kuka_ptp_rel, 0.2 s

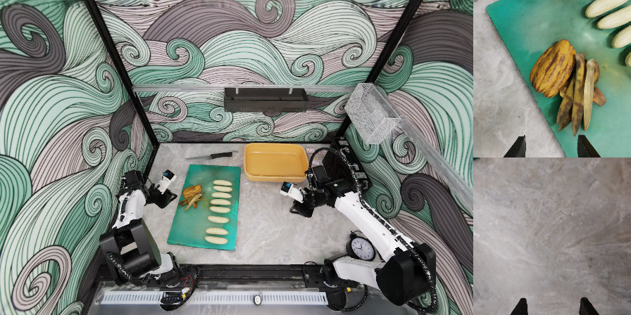R joints 17 72 57 -58 -17 -40, 231 -180 147, 19 37 -91, 87 -50 -2, 39. L joints 28 80 52 -42 34 55, 304 354 122, 51 -37 -77, -57 -82 1, 39. Camera -134 62 892, 65 0 -76, 0 -100 0

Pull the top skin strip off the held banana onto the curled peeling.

R: PTP_REL {A1 0.05, A2 -0.02, A3 -0.05, A4 0.06, A5 0.01, A6 0.03}
R: GRIP(39.9)
L: GRIP(39.6)
